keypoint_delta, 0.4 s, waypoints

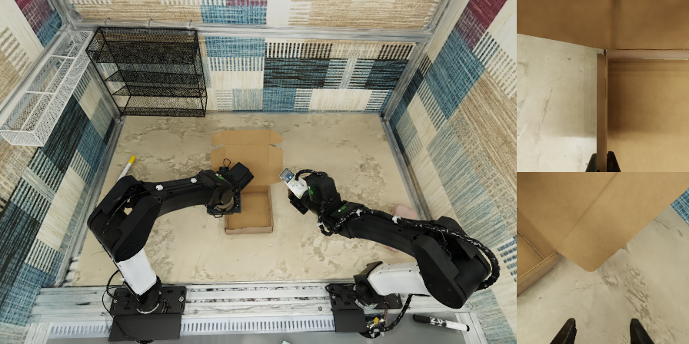R 138 773 478, -34 57 75, 67 -42 61, 40. L -85 838 433, -3 96 29, 100 1 5, 5. Camera 882, 2 82 57, 100 -3 0

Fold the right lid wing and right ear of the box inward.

R530482584449486464391426480 L500499500496501499506502500
